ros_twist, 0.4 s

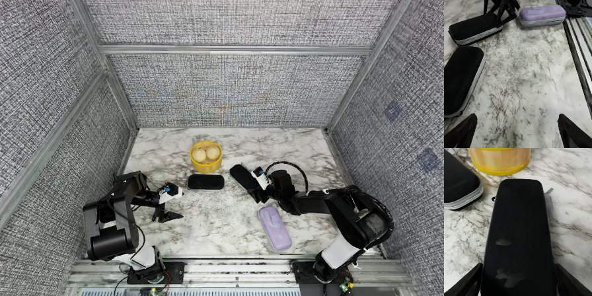R 340 -91 40, 58 54 -61, 68 -73 1, 78. L 221 230 105, 6 -83 -56, -100 -8 1, 91. Camera -121 68 877, 64 -1 -77, 0 -100 0

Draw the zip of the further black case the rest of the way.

right_twist: {linear: {x: 0.003, y: 0.001, z: 0.007}, angular: {x: 0.01, y: -0.01, z: 0.00}}
right_gripper: {position: 0.092}
left_twist: {linear: {x: 0.000, y: 0.000, z: 0.000}, angular: {x: 0.00, y: 0.00, z: 0.00}}
left_gripper: {position: 0.092}
